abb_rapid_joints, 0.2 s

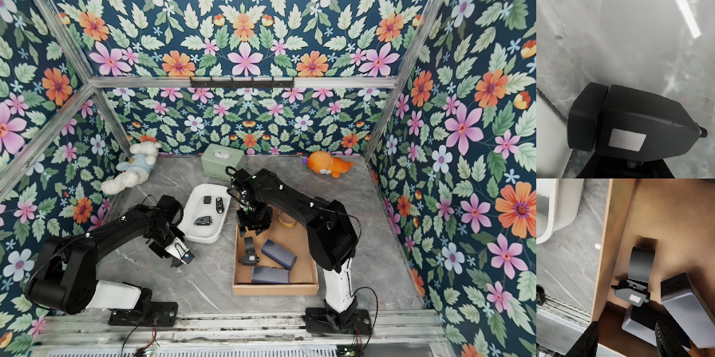R joints 45 110 94 -73 -16 25, 231 -14 122, -18 20 -96, 31 -92 -25, 51. L joints -13 78 41 -52 3 111, 196 252 36, 1 -5 -100, -83 56 -3, 35. Camera -157 -83 882, 64 1 -77, 3 -100 1
T_ROB_R: MoveAbsJ [45.0,109.9,94.3,-72.9,-15.7,25.5], vmax, fine, tool0;
T_ROB_R: g_MoveTo 50.9;
T_ROB_L: MoveAbsJ [-13.4,78.2,41.5,-52.1,2.6,111.4], vmax, fine, tool0;
T_ROB_L: g_MoveTo 34.9;

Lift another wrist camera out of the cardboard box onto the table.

T_ROB_R: MoveAbsJ [44.6,112.5,96.9,-76.2,-15.2,27.2], vmax, fine, tool0;
T_ROB_R: g_MoveTo 51.0;
T_ROB_L: MoveAbsJ [-14.5,78.3,38.5,-48.4,-0.8,108.9], vmax, fine, tool0;
T_ROB_L: g_MoveTo 0.0;
